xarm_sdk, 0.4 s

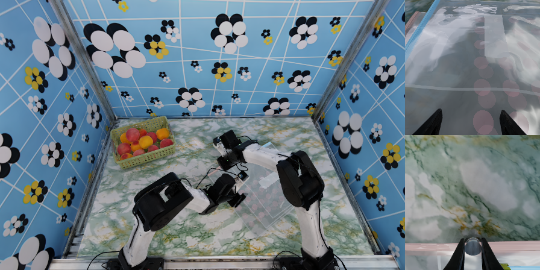R 429 -35 19, 34 23 -91, 56 -83 0, 19. L 299 -96 17, 47 -67 -58, -82 -58 0, 68. Camera -108 61 884, 64 0 -77, -1 -100 -1
right.set_servo_cartesian([429.3, -35.2, 19.2, -179.8, -24.1, 34.0])
right.set_gripper_position(171)
left.set_servo_cartesian([299.4, -96.4, 17.5, 180.0, -54.8, -54.7])
left.set_gripper_position(632)

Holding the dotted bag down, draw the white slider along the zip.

right.set_servo_cartesian([452.2, -68.6, 25.4, -179.9, -24.2, 33.4])
right.set_gripper_position(75)
left.set_servo_cartesian([295.0, -91.6, 6.8, 179.9, -52.3, -54.7])
left.set_gripper_position(627)
